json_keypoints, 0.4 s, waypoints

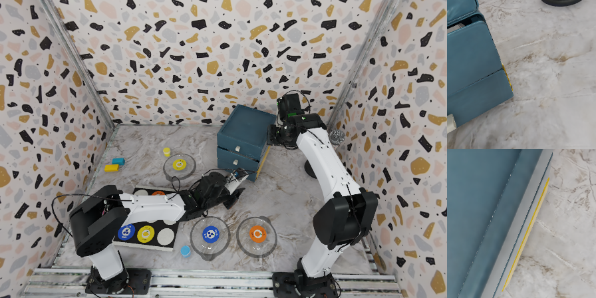R 425 -222 253, 55 7 -83, -1 -100 -9, 43. L 294 -91 137, 60 -66 -46, -78 -61 -13, 36. Camera -139 -43 866, 64 1 -77, 2 -100 0
{"right": {"points": [359.2, -230.1, 353.1, 425.9, -190.5, 256.2, 425.1, -253.6, 250.6]}, "left": {"points": [222.6, -12.8, 192.3, 272.4, -108.6, 133.0, 315.7, -74.3, 140.2]}}

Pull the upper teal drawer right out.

{"right": {"points": [434.5, -192.0, 357.6, 533.7, -198.2, 283.2, 509.6, -257.5, 283.6]}, "left": {"points": [248.9, -6.8, 230.3, 340.6, -85.0, 204.5, 366.1, -35.1, 204.7]}}
